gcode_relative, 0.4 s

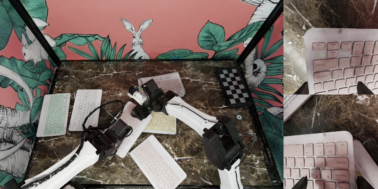R 370 68 83, 11 57 -81, 77 -57 -30, 66. L 211 171 93, 27 6 -96, 82 -53 19, 66. Camera 38 31 865, 48 2 -88, 0 -100 -2

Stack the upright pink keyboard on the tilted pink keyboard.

T1 G91 G1 X5.5 Y-22.4 Z4.0 A-0.2 B-0.2 C-4.1 S65.5
T2 G91 G1 X12.5 Y-13.8 Z4.2 A0.4 B-0.4 C-4.1 S65.9
